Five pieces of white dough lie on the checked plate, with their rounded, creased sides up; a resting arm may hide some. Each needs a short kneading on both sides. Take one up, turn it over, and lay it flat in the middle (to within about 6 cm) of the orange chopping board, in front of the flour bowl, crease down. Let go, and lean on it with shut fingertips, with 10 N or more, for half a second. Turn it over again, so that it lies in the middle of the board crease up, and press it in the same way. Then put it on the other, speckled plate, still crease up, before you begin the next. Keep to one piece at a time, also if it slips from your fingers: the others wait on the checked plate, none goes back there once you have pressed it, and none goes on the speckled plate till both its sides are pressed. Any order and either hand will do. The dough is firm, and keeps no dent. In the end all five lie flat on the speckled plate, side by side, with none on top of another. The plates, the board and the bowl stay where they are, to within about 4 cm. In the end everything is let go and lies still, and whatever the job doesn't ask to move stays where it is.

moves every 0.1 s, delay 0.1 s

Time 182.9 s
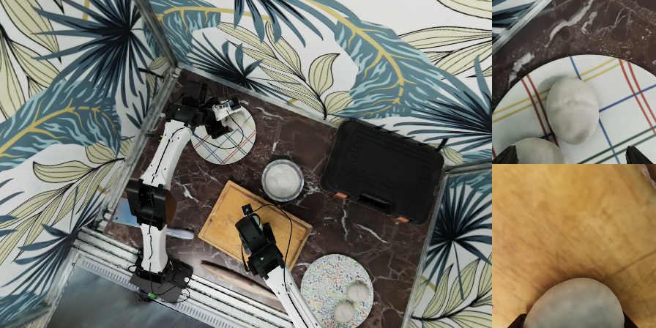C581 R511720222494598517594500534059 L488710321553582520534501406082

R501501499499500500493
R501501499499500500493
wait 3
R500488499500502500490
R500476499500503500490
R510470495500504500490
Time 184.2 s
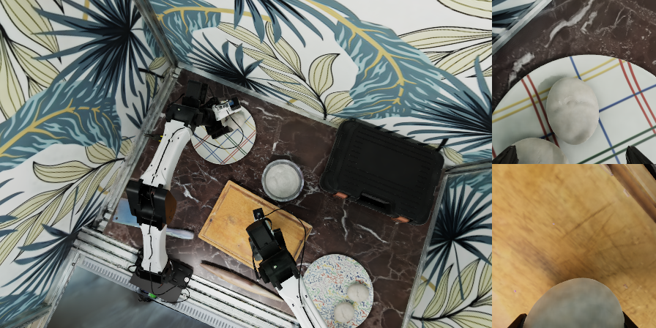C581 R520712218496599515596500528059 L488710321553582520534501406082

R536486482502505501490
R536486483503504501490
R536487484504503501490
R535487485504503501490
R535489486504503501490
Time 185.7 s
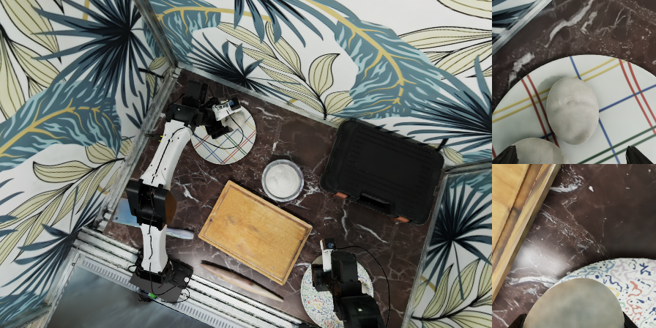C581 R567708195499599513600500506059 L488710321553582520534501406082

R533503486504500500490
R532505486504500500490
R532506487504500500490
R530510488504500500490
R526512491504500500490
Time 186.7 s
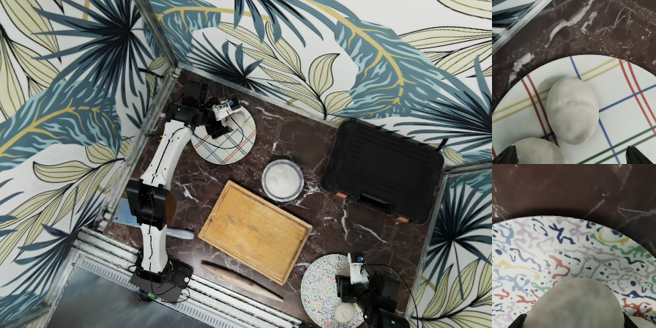C581 R587718184500599514600500499059 L488710321553582520534501406082

R500509505503499500490
R500508504503499500490
R499510503
R499511502
R499511502
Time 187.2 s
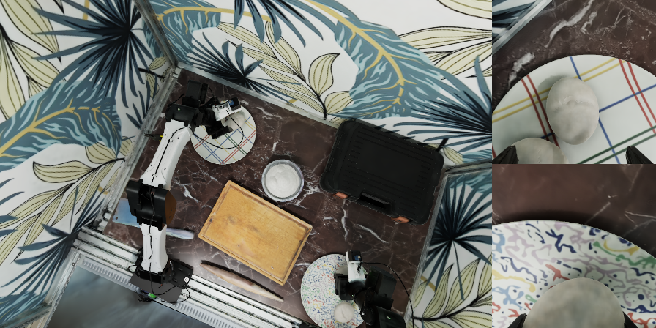C581 R587721185500599514600500500059 L488710321553582520534501406082

R500509503
R500506503
R500504503
R499502502
R499502501
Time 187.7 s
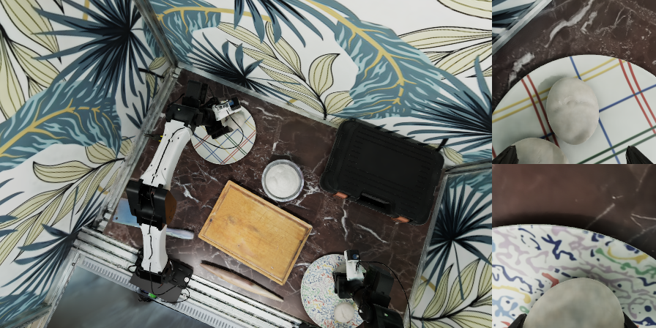C581 R588723185500599515600500500059 L488710321553582520534501406082

R499502501
R499502500
hold
hold
hold
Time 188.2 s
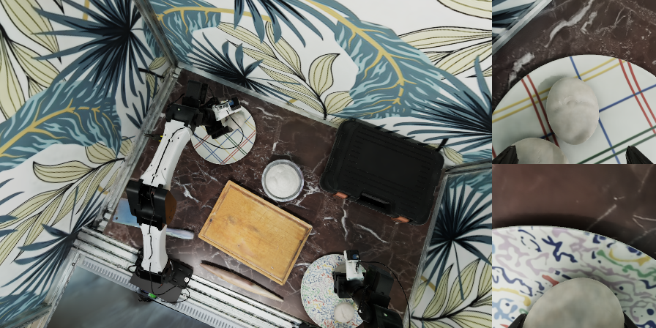C581 R588724185500599516600500500059 L488710321553582520534501406082

hold
hold
hold
R499500499500500500524 L504504502500500500493
R499500499500500500524 L507509503500500499493
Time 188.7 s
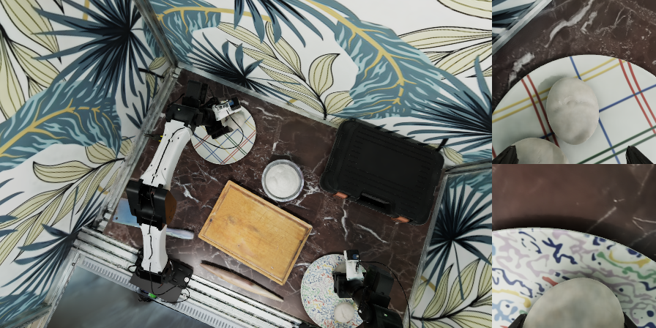C581 R587724185500599516600500500064 L488710321553582520534501406079

R499489499500501500517 L510514504500500499492
R500479499 L512518506
R501479501 L510519505
R501477501 L513525505
R501480499 L515530505
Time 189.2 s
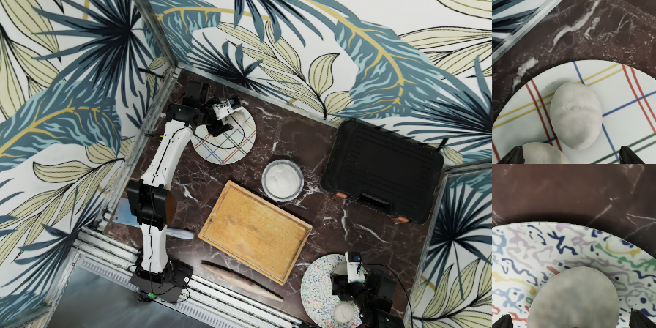C581 R587720185500598518600500500081 L489710323554581522535502406072

R500481498 L515533505
R501484499 L512528505
R501486499 L510523507
R501487499 L509519508
R501485500 L509520508
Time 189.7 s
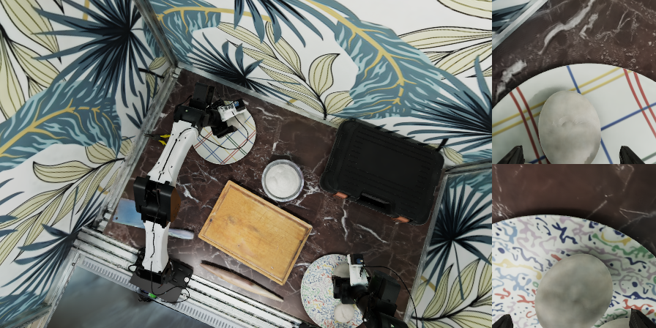C581 R587716184499599516600501500081 L492716323554582520534500406072

R502484501 L510522507
R502484501 L510523507
R502485501 L510522508
R501488501 L508519507
R501490502 L506516506
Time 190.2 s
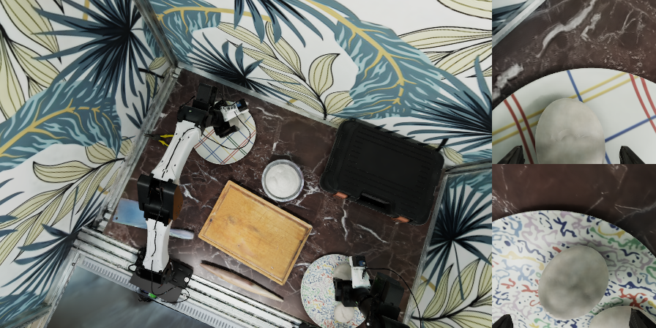C581 R587713183500599517600501499081 L494719324554582520534500406072

R501492502 L505514505
R502492503 L505514505
R502492504 L505514505
R502492504 L504513503
R502493503 L502509501
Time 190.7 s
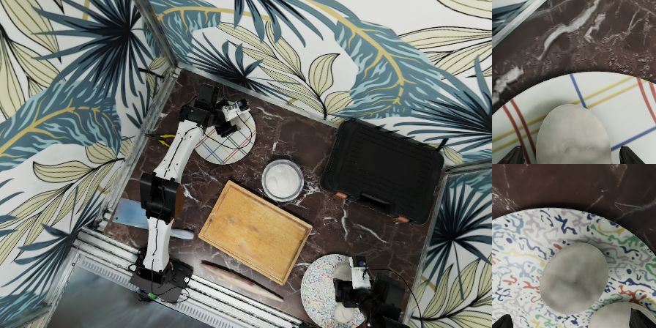C581 R587712183500599517600501499081 L495721324554582520534500406072

R501496501 L500503501
hold
hold
hold
hold
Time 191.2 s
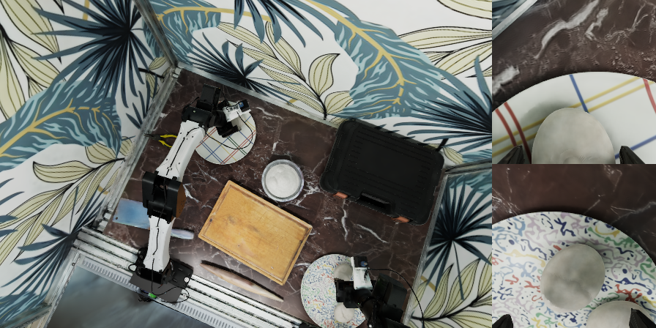C581 R587711183500599517600500499081 L496722325554582520535501406072

hold
R497496504504498501510 L500500500500500500493
R493492507508496503510 L500500500500500500493
R489488510511494505506 L500500500500500500486
R486488510512493506500 L500500500500500500486
R485490511512492506500 L500500500500500500486
R484491511513492506500 L500499500500500500486
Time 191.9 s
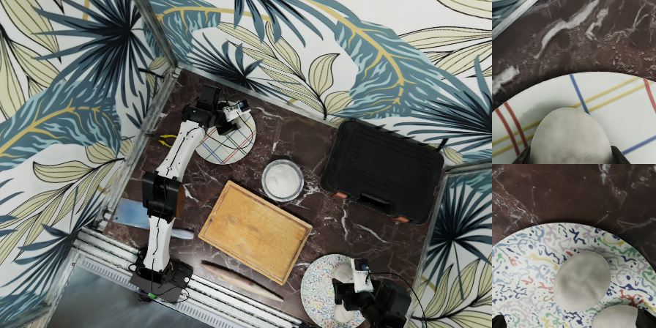C581 R585707185495596527600504504090 L496722325554582520535501406054

R484492511513492507500 L500485499495499497486
R483494510513492507500 L500471499491498494486
R482495511512492507500 L504461490487497491493
R482495511512492507500 L508458476484497489493
R482494512513492507500 L509466462480497488493
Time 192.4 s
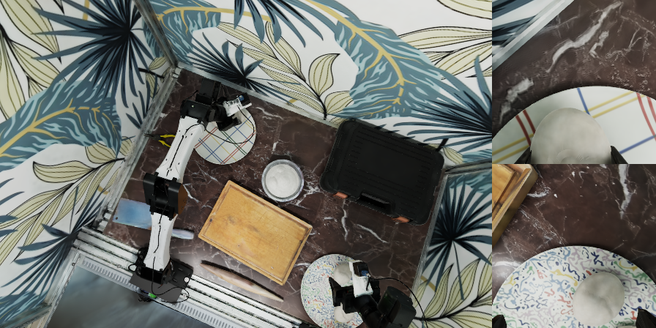C581 R580702189487590541599508514090 L497715326556581518537496407052

R482494512513492507500 L511466456479497487490
R481494513513492507500 L515459454482497486490
R480494513514491507500 L518450455485497485490
R480494513514491507500 L520447457487496484490
R480493514514491507500 L524450457488497483490
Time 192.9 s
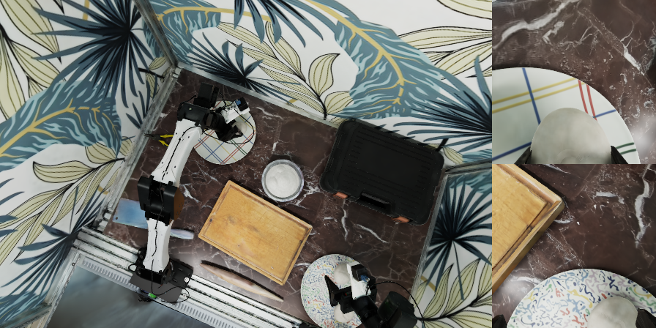C581 R575698193477582553597512522090 L498712312562578502542469415052

R480492515514491507500 L525456457488497483490
R479492515515491507500 L524460457488497483490
R478493514515491507500 L523462458488496483490
R478493514515491507500 L523462458488496483490
R478492515515491508500 L524461459489496482490
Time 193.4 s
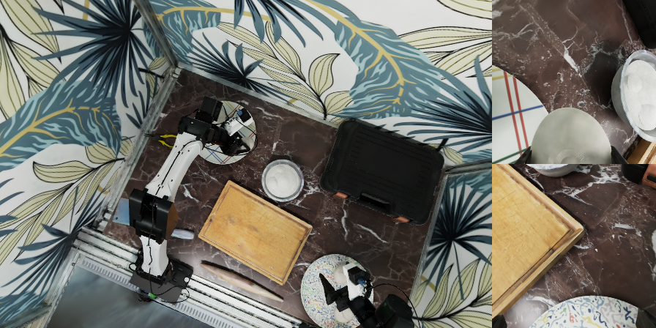C581 R570695197467571563593514533090 L504706295571569492542448426052

R478491516515491508500 L524462459489496482490
R478491515515491508500 L524463459489496482490
R478491515516491508500 L523464459489497482490
R478492515516492508500 L523465460489497481490
R478492515516492508500 L523465460488497481490
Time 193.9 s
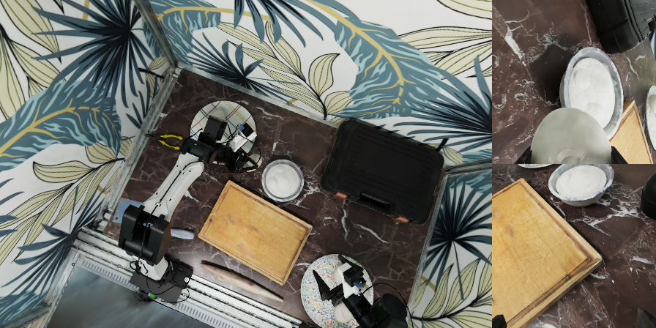C581 R564692202457558569589514544090 L511702279580558486540430440052

R478491515516492508500 L522466460488497481490
R479491515516492508500 L522466460489497482490
R479492515515491508500 L522466460489497482490
R478492515516491507500 L522465460490497481490
R478492514516491507500 L521465461490497481490
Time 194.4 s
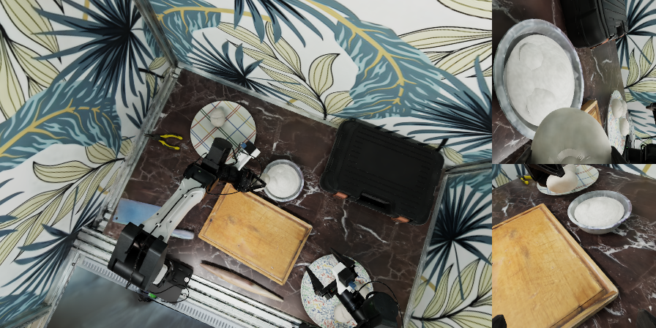C581 R557690207446541573583513554090 L518700261589543482533414461052

R478492513517492507500 L520465462490497481490
R479491513517492507500 L520465463491497481490
R479491512517492507500 L520464463491496480490
R479490512518492507500 L519464463491496480490
R479489510518492507500 L518463465492495481490
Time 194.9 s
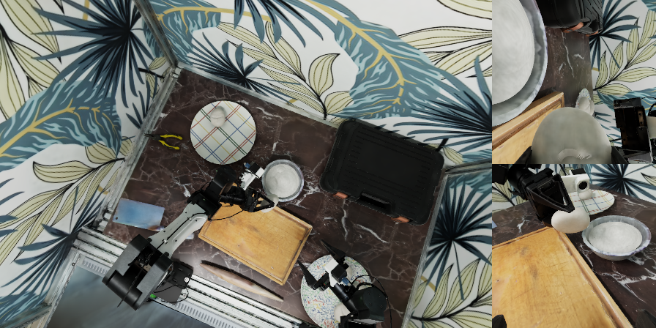C581 R550691212437526573577510563090 L525699243594527479523404482052

R479489509519492507500 L518462467493494481490
R479488508519492507500 L517463468493493480490
R481488506517493506500 L514465474494493482490
R484488503516494505500 L510470481495493484490
R487487501515495505500 L508475487496492486490
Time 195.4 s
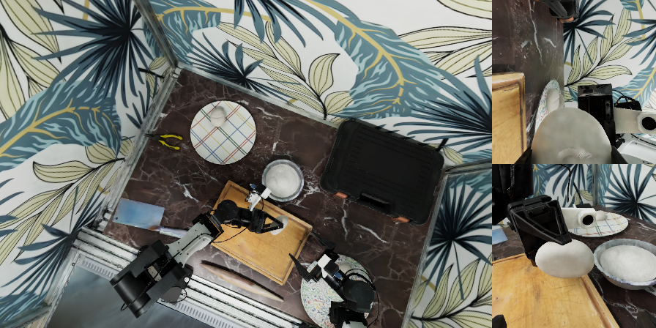C581 R544691217430510571571505570090 L532694228597511481511401497052

R488490500513496504500 L506479487496493487490
R484491504509497504500 L503482491498495490490
R479491508507497503500 L500483497501496492490
R478491514505499502500 L498483502503496493490
R481494517504501502500 L497486502503497494490
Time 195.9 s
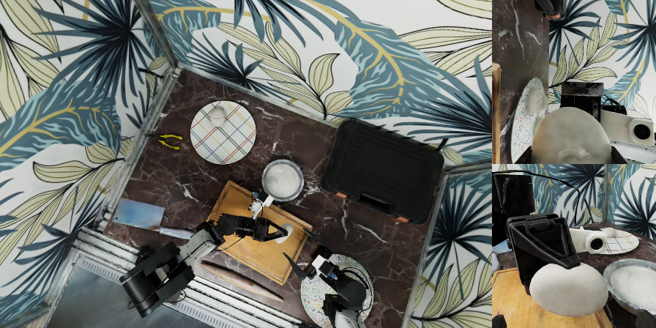C581 R537689219425502566566500575090 L534692224599505484505400503052

R485497516502503501500 L497487502503497494490
R488501514500503501500 L496488501503498495490
R491501511500503501500 L497489500503499495490
R493504510499503501500 L498491500503499496490
R493506509498503501500 L499492500503500497490
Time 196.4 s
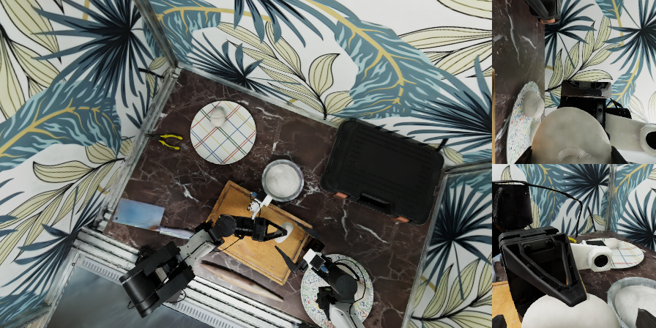C581 R533687224425500566566498575090 L533690225599501486502400502052

R492506508498503501500 L500495500
R492506508498503501500 L500497500
R493506507498502501500 L500497499
R496506506498502501500 L500498499
R498506504498502501500 L500498500
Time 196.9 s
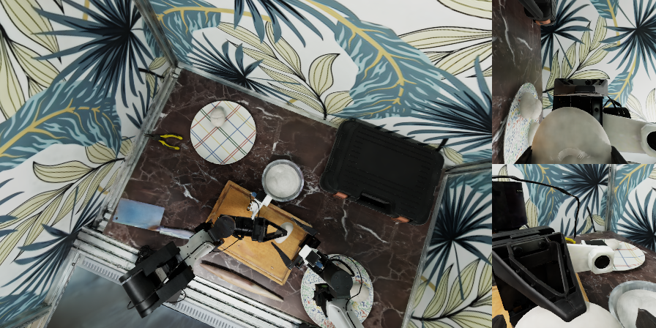C581 R530687226425500566566498575090 L533689225599500486500400501052

R498506502498502501500
R498506501
R498506501
R498505501
R500503500
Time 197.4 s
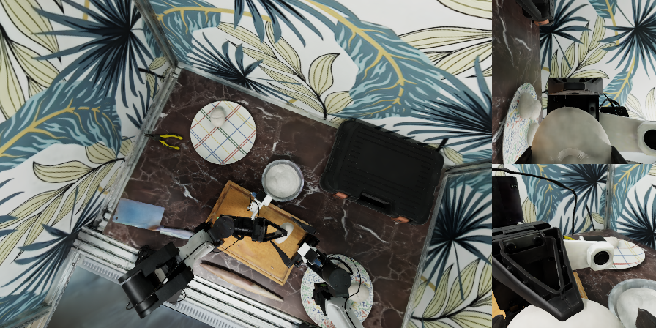C581 R530688227426501567567499574090 L533689225599500486500400500052

R500500500
R500498499
R500499498
hold
R500501498
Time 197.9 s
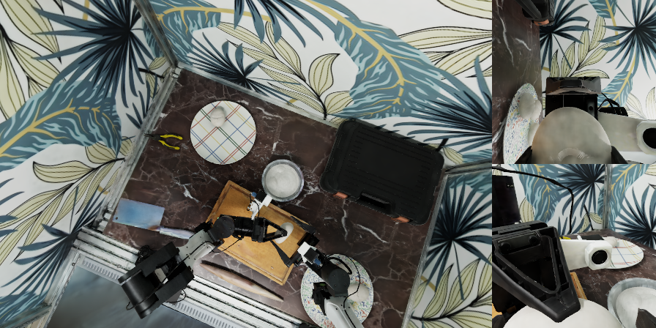C581 R530688227427500568568500573090 L533689225599500486500400500052

R500502498
R500502499
hold
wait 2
R500500499500500500493
R500500500500500500493
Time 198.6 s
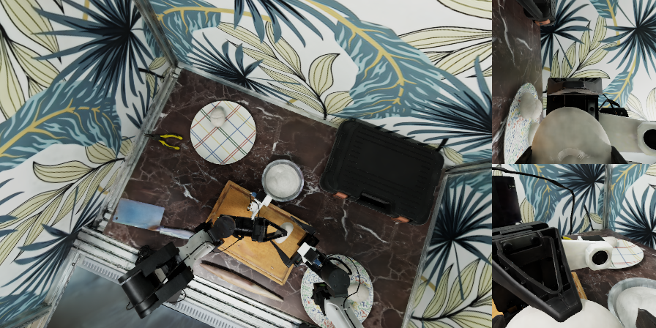C581 R530688227427500568568500573088 L533689225599501486501400500052

R500500500500500500486
R499500500500500500486
R500500500500500500486
R500500501500500500486
R501500501500500500486
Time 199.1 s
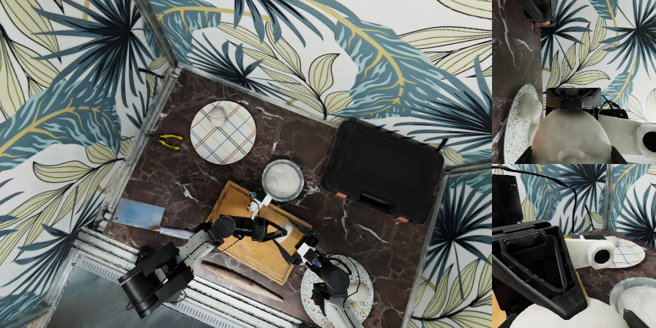C581 R529689227426500567567500574069 L533689225599501486501400500052

R501500501500500500486
R501500501500500500486
R501500501501501500493
R501500501500501500493
R501500501500500500493
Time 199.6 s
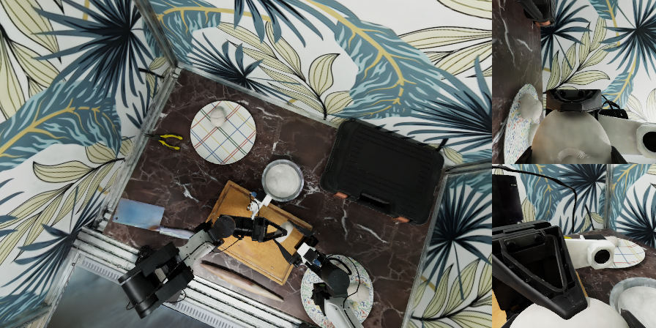C581 R529689227426500567567500574067 L533689225599501486501400500052

hold
hold
hold
L500499499500500500528
L500499499499500500528
L486500501499500500519
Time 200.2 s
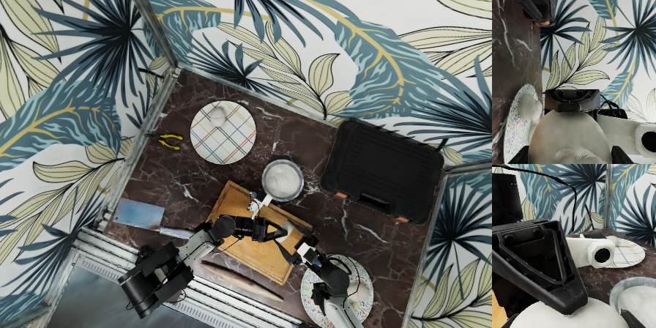C581 R530689227426501567567500574067 L533688225599500486500400500069

R500497500 L471505503
R504497496495502495490 L459507505498498502500
R509498493489503490490 L454507507498497502500
R509500487484505486490 L456508507498497502500
R507506484481505484490 L457511508497497503500
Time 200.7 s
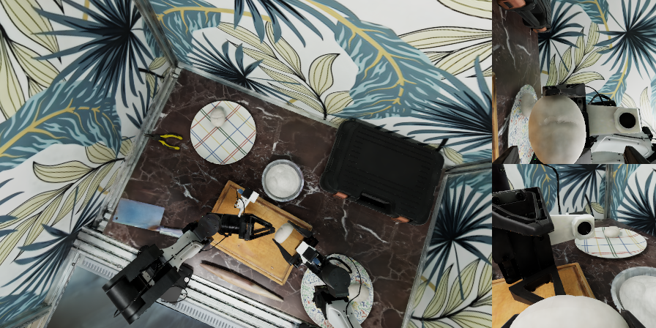C581 R530689225427508568568502573067 L522686229599498490498400498078

R498521487477506482490 L459511509497497503500
R490529491474506481490 L460511509496498503500
R483530493473505481490 L462511509496498503500
R484525494475506481490 L462512509496498503500
R487520497476507481490 L464512508495498503500
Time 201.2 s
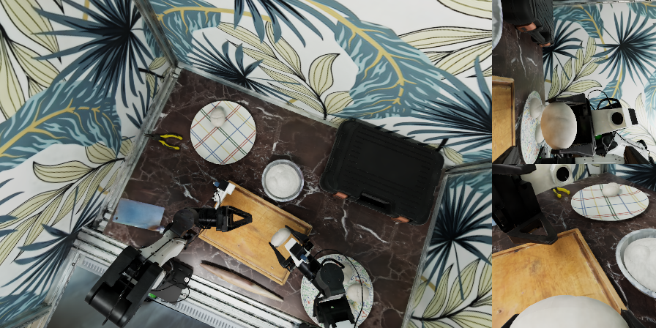C581 R527693222436540565573507568067 L506686236600498497498400496078

R487519497477507481490 L465511508495498502500
R488522498476507481490 L466511507495499502500
R488526496475507480490 L467511506494499502500
R490526495474508480490 L470512504493499502500
R490524494475508481490 L472512502493498502500
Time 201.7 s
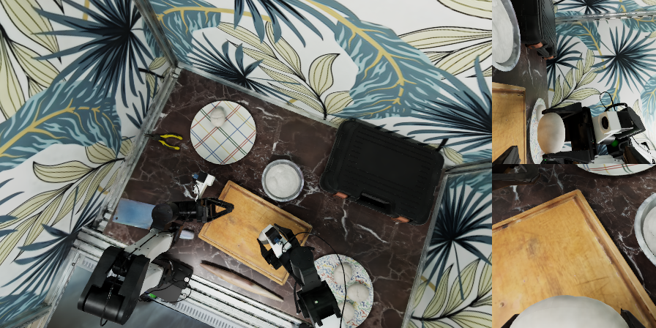C581 R519699224451569553578508562067 L492686244600498504499400494078

R491522493475508481490 L482512498492500502500
R492523492475507481490 L491512495492501502500
R494524490475507481490 L498511492492501501500
R496524488475507481490 L499511494492500501500
R500524485476507481490 L498512495492500501500
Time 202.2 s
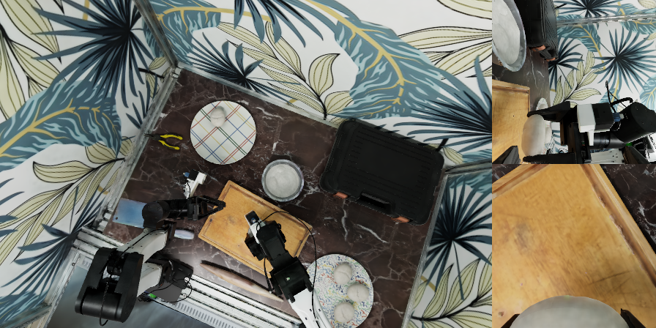C581 R512707226472590533584507554067 L487686245600499505499400494078

R502522484477506483490 L498512496492500501500
R505518483480505485490 L499511497493499501500
R507515483483504487490 L499508499494499501500
R508511484486503489490 L499505500496499501500
R507509485487502490490 L500503502
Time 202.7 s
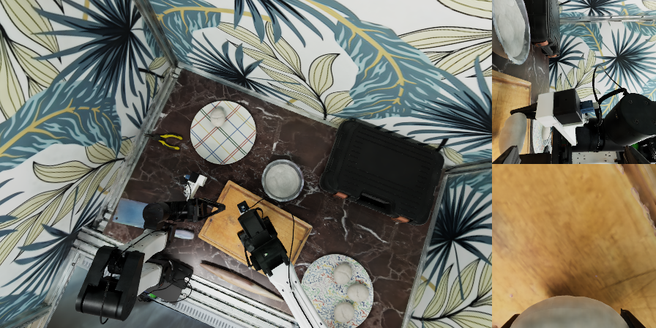C581 R510715225488598513588504547067 L487688243600500504500400499078

R506508486488502491490 L500502502
R505509487489501491490
R505509486489501491490
R505506486491501493490
R505502487493500495490
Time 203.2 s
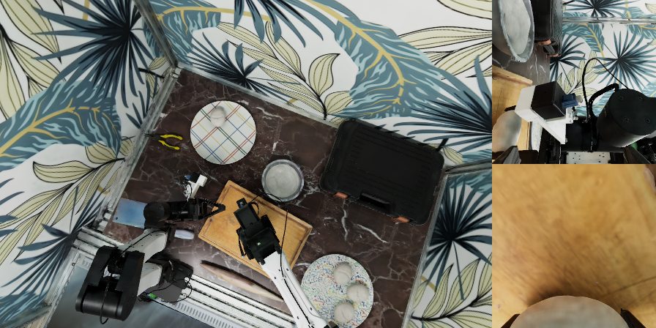C581 R510719225495600504589503545067 L487689243600501504501400503078

R505499488495500496490 L500498501
R504499489496500496490 L500498501
R503499490496500497490 L500498501
R503499490496499497490 L500498501
R502499492497499497490 L500498500
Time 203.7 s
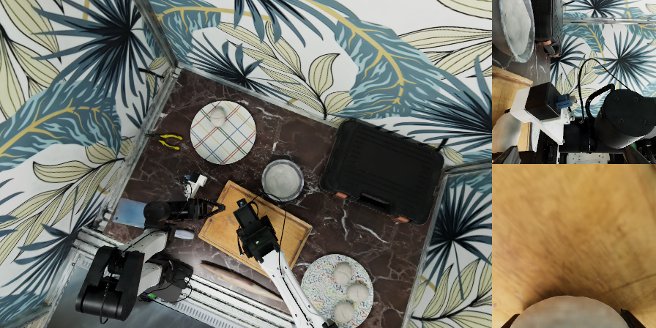C581 R511719224497600502590502544067 L487689243600501504501400502078

R502500494498499498490
R501501497
R501501499
hold
hold
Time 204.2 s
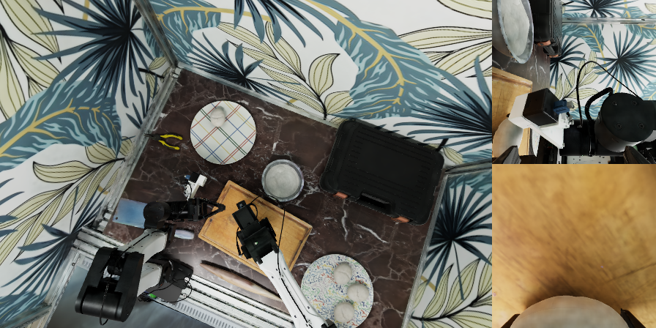C581 R511719222499600499589501545067 L486689243600501504501400502078

hold
hold
R500500501500500500520
R500500501500500500520
R500500501500500500515
hold
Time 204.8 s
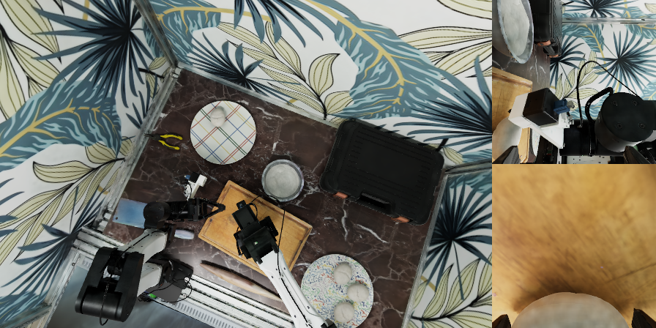C581 R511719222499600500589501545085 L486689243600501504501400502078

R501502499
R501502499
R501493499
R501484499
R501471499
R501462498
